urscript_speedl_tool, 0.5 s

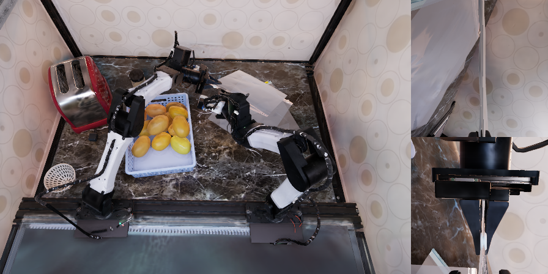R 66 773 589, -33 30 90, 28 -88 39, 27. L 64 804 667, 95 32 -3, 31 -87 39, 4. Camera 940, 1 89 46, 100 -2 0

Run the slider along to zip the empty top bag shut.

speedl(in_tool([0.006, 0.010, 0.081, 0.00, 0.00, 0.00]), a=5) # right
rq_move(180) # right
speedl(in_tool([0.000, 0.000, 0.000, 0.00, 0.00, 0.00]), a=5) # left
rq_move(255) # left
